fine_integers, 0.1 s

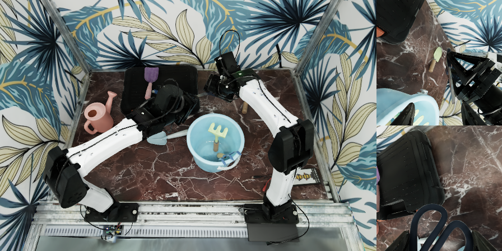R 437 -98 214, 49 25 -83, -21 -90 -39, 70. L 340 -4 264, 68 -50 -54, 31 -46 83, 55. Camera -141 -10 940, 50 2 -87, 1 -100 -2
43697,-9784,21366,-26852,4373,-6655,6958,34019,-392,26357,20592,8027,6417,5524

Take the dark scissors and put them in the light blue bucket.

43674,-9797,21348,-26895,4340,-6627,5380,36276,-1753,26729,19942,8133,6460,3258
